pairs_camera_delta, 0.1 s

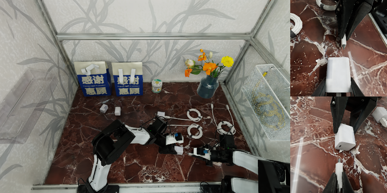R 265 317 846, -79 17 59, 14 -88 44, 11. L 165 296 862, 77 54 33, -13 64 -76, 35. Camera 875, 1 -63 -77

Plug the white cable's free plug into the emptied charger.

R: position x=-5 y=-4 z=-1 rotation rx=-1.4 ry=-1.9 rz=+0.5 grip=-11 | L: grip=-35
